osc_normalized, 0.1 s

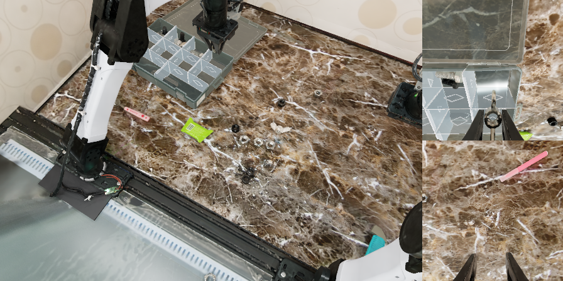R 416 -303 147, 41 0 -91, 1 -100 0, 31. L 435 180 102, 2 -1 -100, -13 -99 1, 18. Camera -93 -93 696, 40 22 -89, 48 -88 0

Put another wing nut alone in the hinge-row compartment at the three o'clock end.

[0.000, 0.000, 0.000, 0.000, 0.000, 0.000, 0.33, 0.002, 0.002, -0.082, 0.001, 0.004, 0.000, 0.87]
